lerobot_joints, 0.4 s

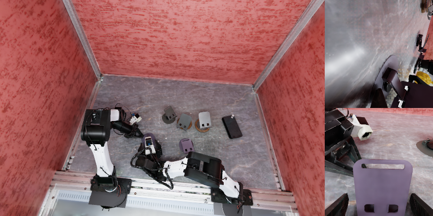R joints 80 127 66 22 57 35, 227 138 36, 91 26 -34, 28 -96 1, 77. L joints 4 115 58 -48 53 18, 279 189 13, -10 -80 -59, -8 -58 81, 0. Camera -119 45 961, 54 3 -84, 8 -100 1
{"right_j1.pos": 79.6, "right_j2.pos": 126.7, "right_j3.pos": 65.5, "right_j4.pos": 22.3, "right_j5.pos": 57.0, "right_j6.pos": 34.6, "right_grip.pos": 80, "left_j1.pos": 3.9, "left_j2.pos": 115.3, "left_j3.pos": 58.3, "left_j4.pos": -47.9, "left_j5.pos": 52.8, "left_j6.pos": 18.3, "left_grip.pos": 0}

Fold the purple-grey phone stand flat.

{"right_j1.pos": 79.6, "right_j2.pos": 126.7, "right_j3.pos": 65.5, "right_j4.pos": 22.3, "right_j5.pos": 57.0, "right_j6.pos": 34.6, "right_grip.pos": 77, "left_j1.pos": 3.5, "left_j2.pos": 116.2, "left_j3.pos": 57.9, "left_j4.pos": -47.1, "left_j5.pos": 50.1, "left_j6.pos": 18.1, "left_grip.pos": 0}
